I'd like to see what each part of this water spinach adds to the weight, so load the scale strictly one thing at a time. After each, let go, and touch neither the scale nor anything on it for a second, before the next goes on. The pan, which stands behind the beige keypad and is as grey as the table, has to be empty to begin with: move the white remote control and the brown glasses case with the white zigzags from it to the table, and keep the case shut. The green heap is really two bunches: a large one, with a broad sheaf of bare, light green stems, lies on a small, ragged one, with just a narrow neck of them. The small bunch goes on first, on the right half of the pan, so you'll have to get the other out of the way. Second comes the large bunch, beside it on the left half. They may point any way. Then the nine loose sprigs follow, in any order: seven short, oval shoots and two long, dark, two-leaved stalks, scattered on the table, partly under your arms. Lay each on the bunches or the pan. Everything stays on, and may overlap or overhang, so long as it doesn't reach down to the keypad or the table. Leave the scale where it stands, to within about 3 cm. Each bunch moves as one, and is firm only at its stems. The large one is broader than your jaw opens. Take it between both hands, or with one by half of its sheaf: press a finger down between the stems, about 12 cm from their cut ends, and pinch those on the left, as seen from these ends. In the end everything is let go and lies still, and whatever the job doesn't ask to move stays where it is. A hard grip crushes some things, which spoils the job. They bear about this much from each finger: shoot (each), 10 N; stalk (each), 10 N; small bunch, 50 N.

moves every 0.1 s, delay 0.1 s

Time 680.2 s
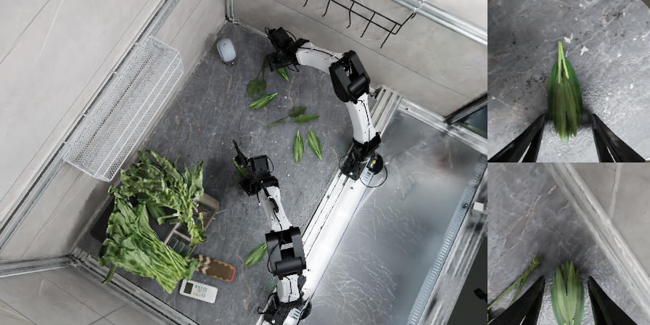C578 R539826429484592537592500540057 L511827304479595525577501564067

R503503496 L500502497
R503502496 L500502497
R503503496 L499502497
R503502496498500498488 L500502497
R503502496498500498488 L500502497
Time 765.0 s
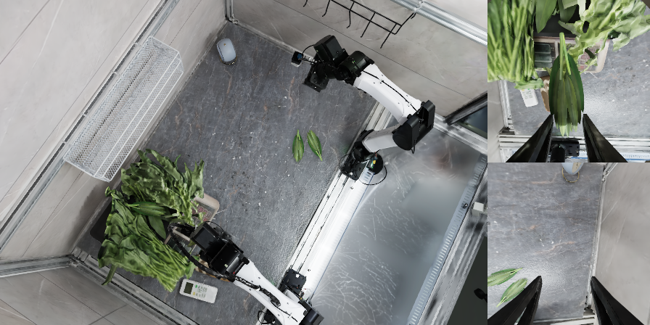C578 R562777389467588534539480590070 L476775245474596512543501590043

L404480531520452516500
L403483532516462515500
L409488529511475514500
L416491526507484512500
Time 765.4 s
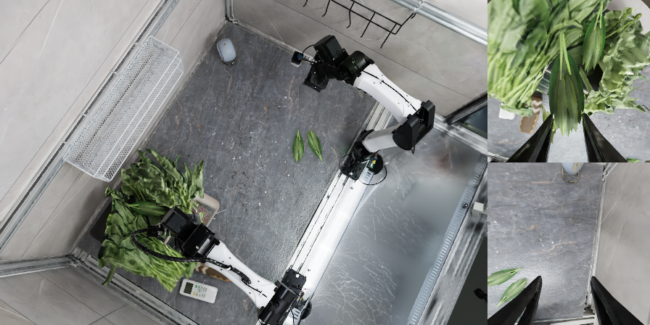C578 R562777389467588534539480590070 L451775256463592512502488599043

L429495520504491510500
L437497515502494509500
L453504508500495507500
L463508505499496505500
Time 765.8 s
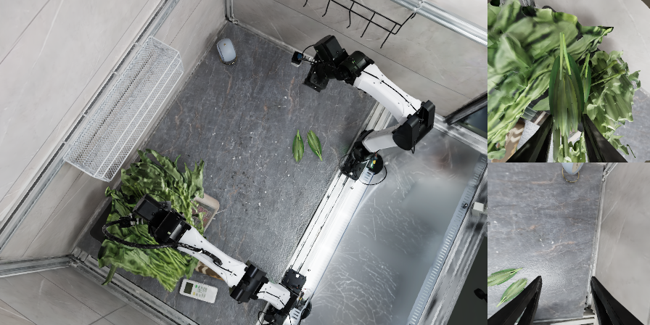C578 R562777389467588534539480590070 L430778265457589513494483598043

L476509501499497505500
L481506498499497506500
L485499496500497506500
L485492496500497507500
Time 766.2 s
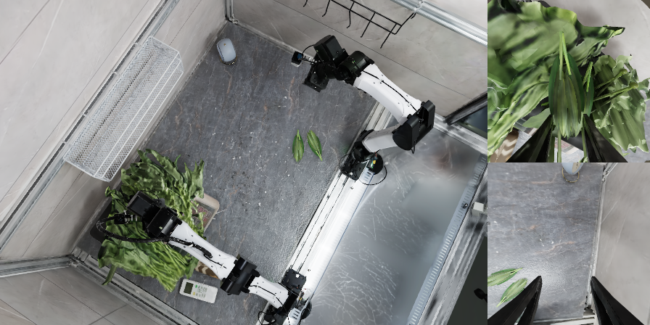C578 R562777389467588534539480590070 L425784267459590512493484599043

L487489496500498507500
L487489495500498507500
L487489495500497507500
L487489495500497507500
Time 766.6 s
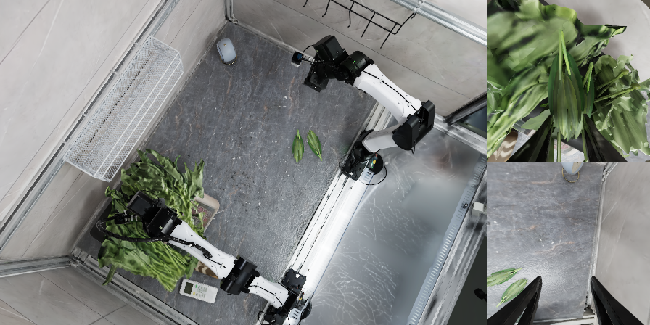C578 R562777389467588534539480590070 L425785267458590512493484598043

L488490495500498506500
L490491496500498506500
L493492498500499504500
L497493500
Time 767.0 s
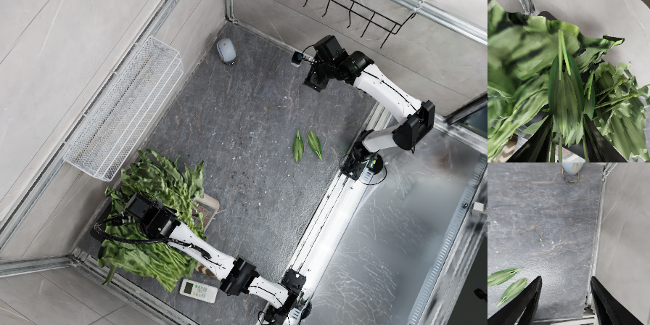C578 R562777389467588534539480590070 L422784266455589511492484598043

L500494501
L500494501
L500494502
L501495502
L501495502
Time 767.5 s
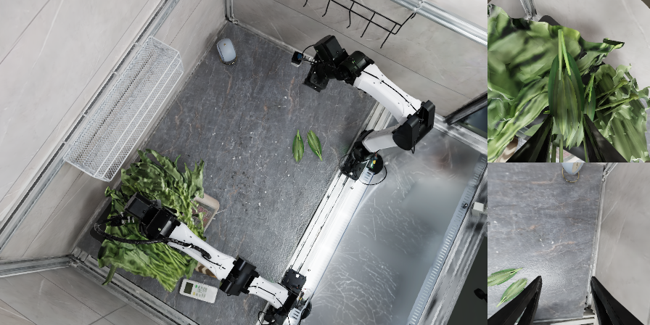C578 R562777389467588534539480590070 L422783266454588510492484598043

L501497501
L501497501
L501497501
L501498501
L502499501
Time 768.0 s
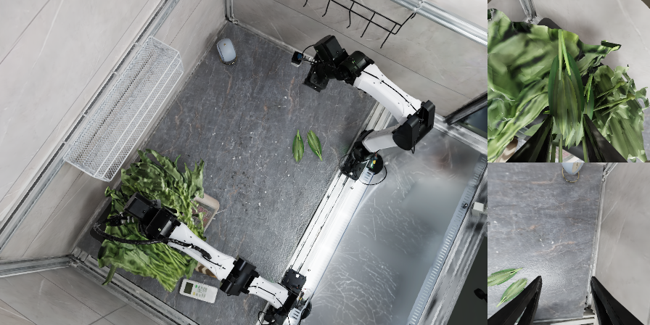C578 R562777389467588534539480590070 L421782266453588511492484598043

L502499501
hold
L501499500500500500514
L501499499500500500514
L501499499500500500509
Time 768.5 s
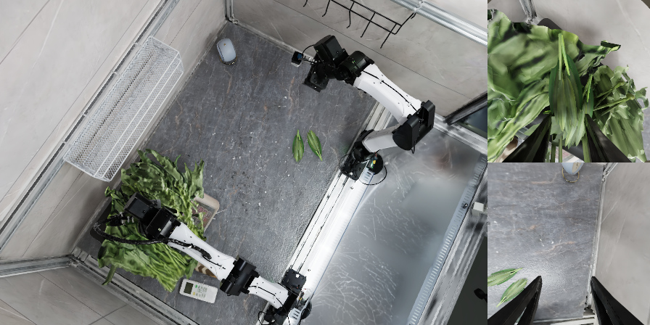C578 R562777389467588534539480590070 L421782266453588511492484598052

hold
hold
hold
L505488498
L508476496
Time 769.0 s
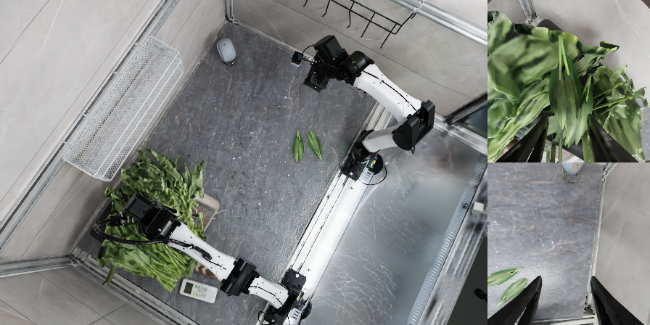C578 R562777389467588534539480590070 L421782266453587511492483598056

L518470498499503499500
L526473501498506498500
L547494509494511494500
L563504519492515493500
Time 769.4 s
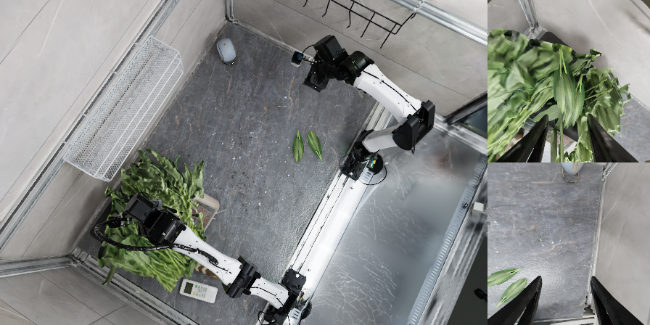C578 R562777389467588534539480590070 L425771265451586513495482598056

L578512527491521493500
L581514533492525495500
L579519535493528496500
L575522537494531497500
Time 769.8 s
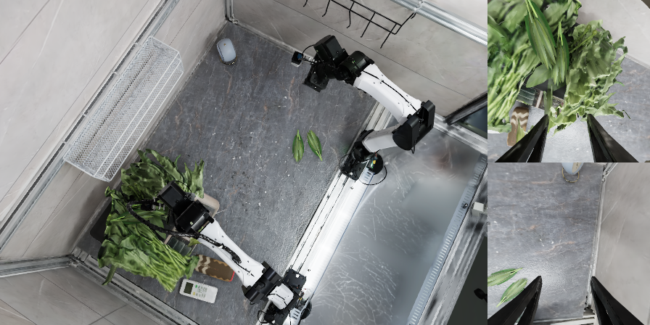C578 R562777389467588534539480590070 L452772273461591515517491598056

L575526538494533497506
L576528539495536496506
L577530540496537497506
L578530540497538497500
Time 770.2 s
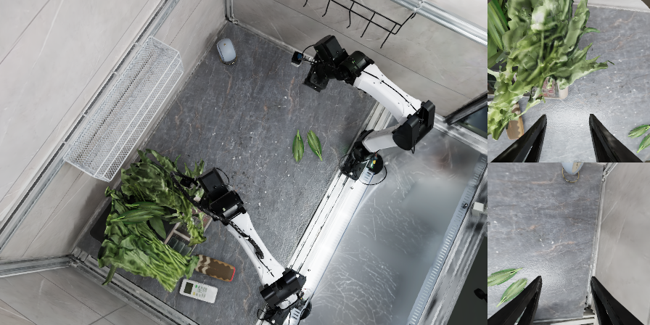C578 R562777389467588534539480590070 L479778283470593521550496586062

L578532540498539498500
L579532540499540498500
L578534539501539499506
L579535540502538499506
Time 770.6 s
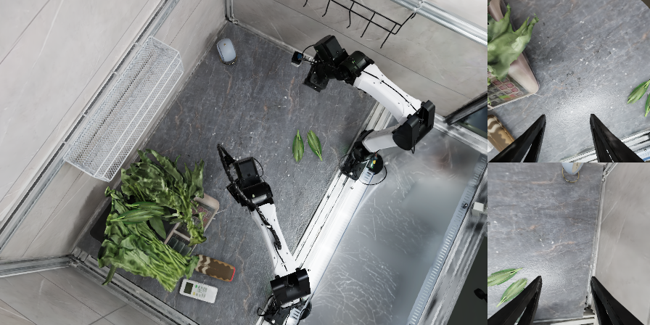C578 R562777389467588534539480590070 L505786295482594528581498558065

L578537540503536500500
L578540542504535501500
L575549541503532501500
L572558540501529501500
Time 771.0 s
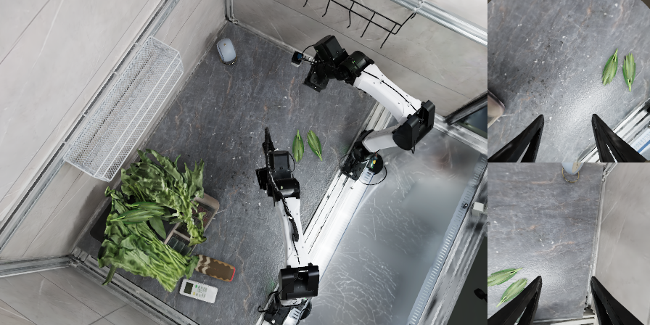C578 R562777389467588534539480590070 L528790304492592537596498527069

L562560535500523501500
L553557531501519501500
L538552524501513500500
L528550519501510500500
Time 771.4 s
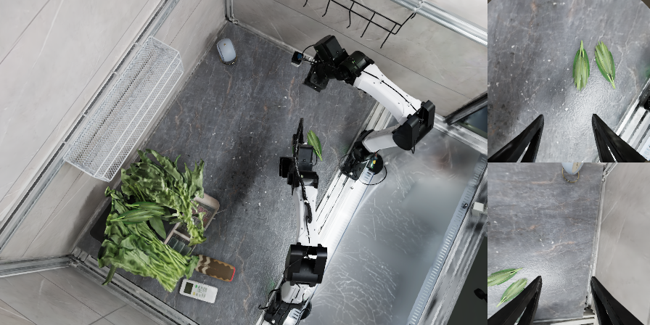C578 R562777389467588534539480590070 L551804315501591541600500498069

L516541512500506500500
L509534506498504499500
L505526502498502499500
L504524501497501499500
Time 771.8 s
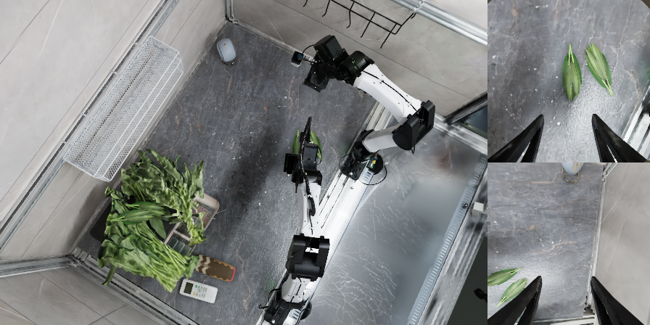C578 R562777389467588534539480590070 L555810319503590544600501492069

L504525499496501499500
L504525498496501499500
L504523497496501499500
L503517497496501499500
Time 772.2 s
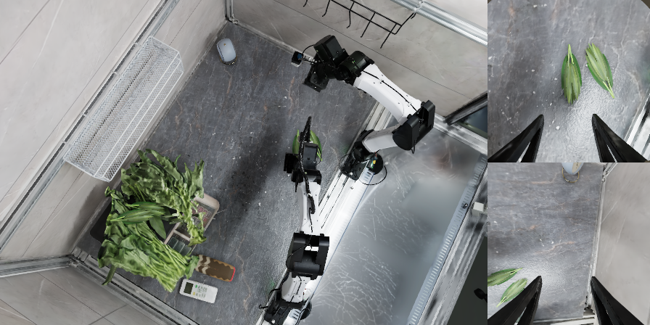C578 R562777389467588534539480590070 L555813319503590543600501492069

L503507499
L502500501
L501497501
L500497501
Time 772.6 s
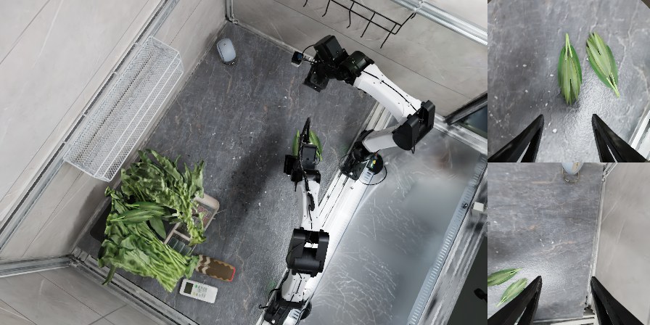C578 R562777389467588534539480590070 L556817318504591540600500491069

L500497501
L500497501
L500497501
L500497501
L500497501
L500497501
L500497501
L500497501
L500497501
L500498501
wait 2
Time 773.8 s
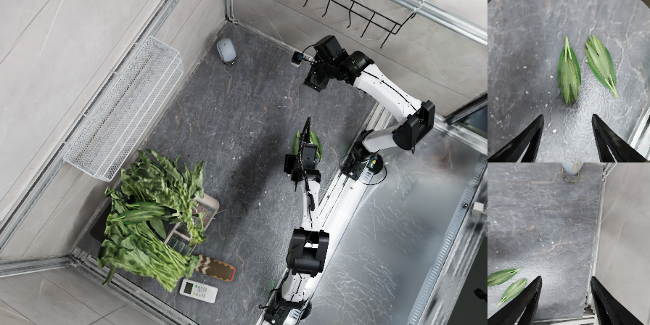C578 R562777389467588534539479590070 L556816319504591541600499491069

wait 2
L501504507
L502507515
L503514520
L503523518
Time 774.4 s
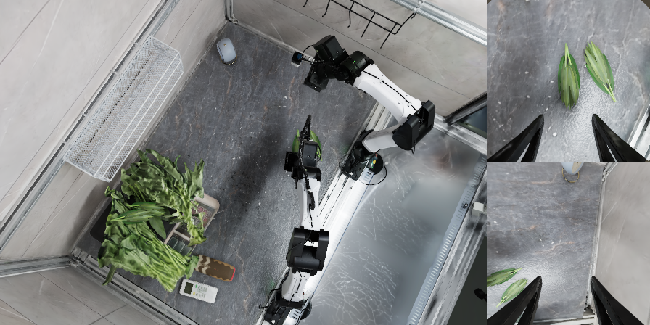C578 R562777389467588534539479590070 L557815322504590543600499491069

L503529512
L502530510
L501525507
L501519507
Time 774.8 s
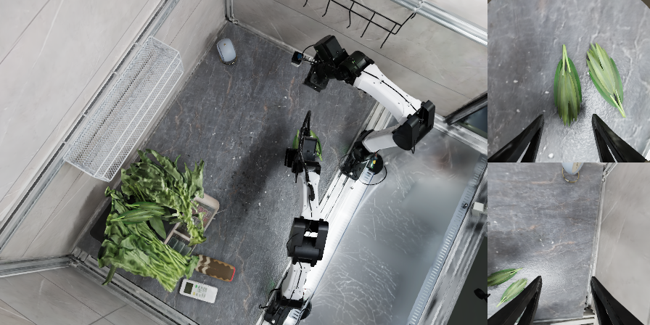C578 R562777389467588534539479590070 L558822326504592540600500491069

L500513507
L500510507
L500510505
L500510504
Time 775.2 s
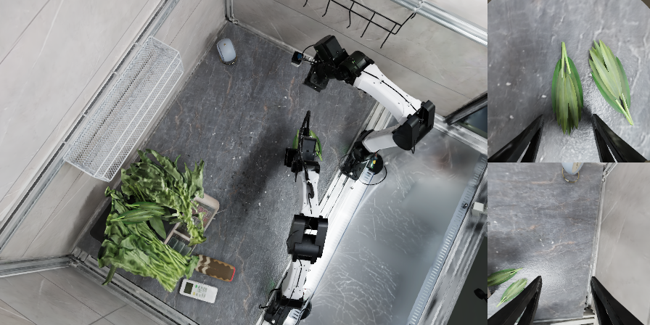C578 R562777389467588534539479590070 L558825327504592540600500490069

L500509503
L500509502
L500509502
L500509502
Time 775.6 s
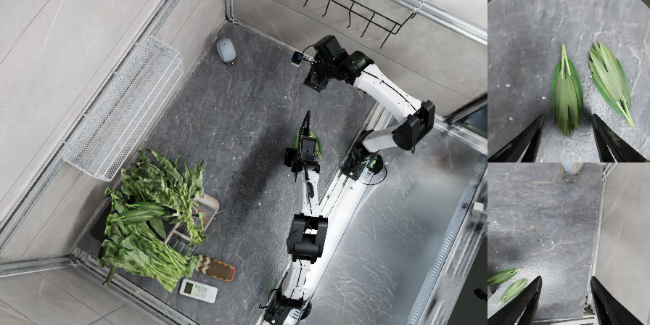C578 R562777389467588534539479590070 L558825327504591541600500490069

L500508501
L500505500
L500503500
L499503499
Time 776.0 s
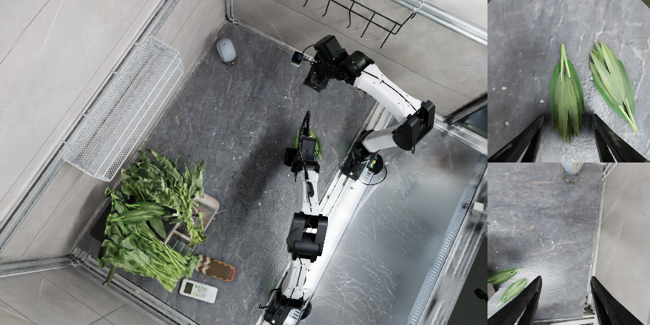C578 R562777389467588534539479590070 L558827328504591541600500490069

L499503498
L499503497
L499503497
L499503497
L499503497
L499503497
L499503497
L499503497499500500482
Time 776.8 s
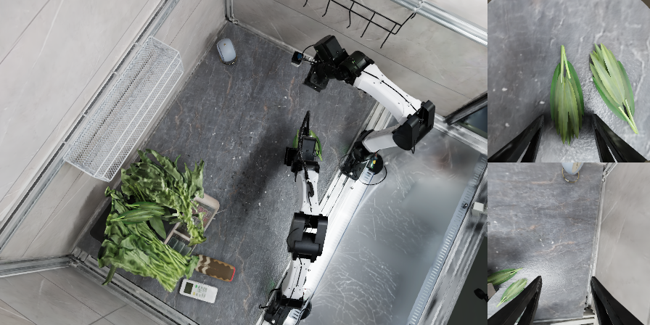C578 R562777389467588534539479590070 L558827328504591542600500490069

L499503497499500500482
L500503496499500500490
L500503496
L500503495
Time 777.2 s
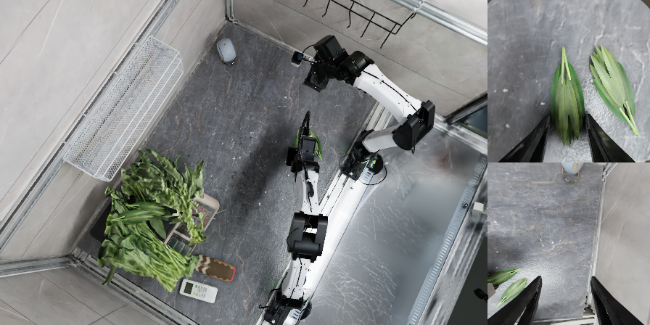C578 R562777389467588534539479590070 L558827329504590543600500491052

L500503495
L499503495498500500488
L499503495497500500488
L500503494497500500493
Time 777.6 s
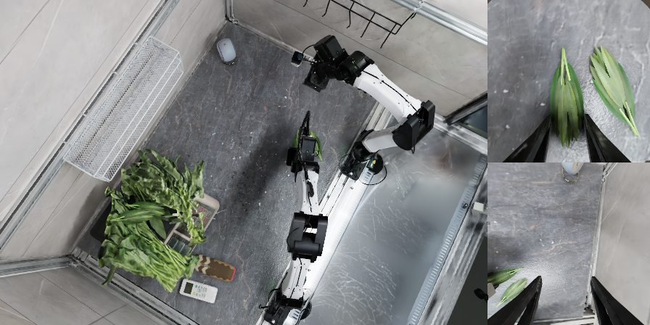C578 R562777389467588534539479590070 L558827329504590543600500491045

L500503494
L500503494
L500503494
L499503494497500500507
L500503494
L500502495
L500503495
L499502495
L500502495
L500502495
L500502496
L499493496
L499483496498498500500
L490469493497494500500
L480454491497490500500
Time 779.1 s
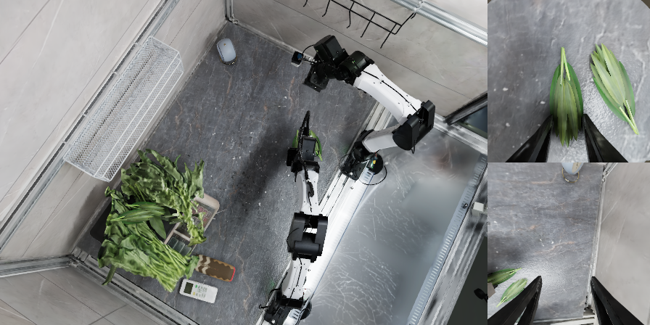C578 R562777389467588534539479590070 L558827328504591540600500491044

L462440488499482500500
L446425490502475500500
L430415493506467501500
L422412494509463503500
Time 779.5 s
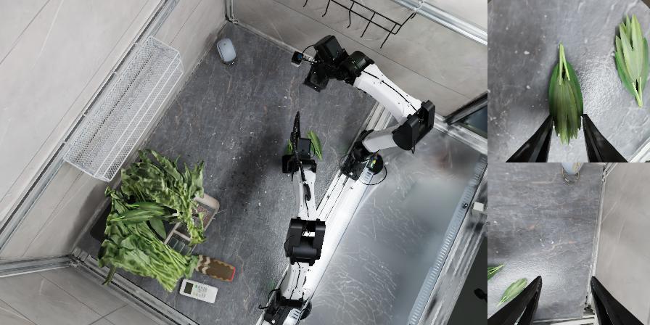C578 R562777389467588534539479590070 L549820318499597526600499507043

L421418490510459505500
L421426485509457506500
L419432483510456508500
L417433482512455509500
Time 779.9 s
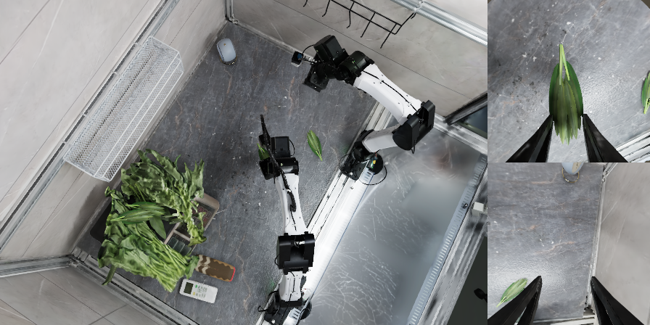C578 R562777389467588534539479590070 L526804311487597521589502546043

L414434480514455511500
L413433480516455513500
L413433479517458514500
L412435478518461515500
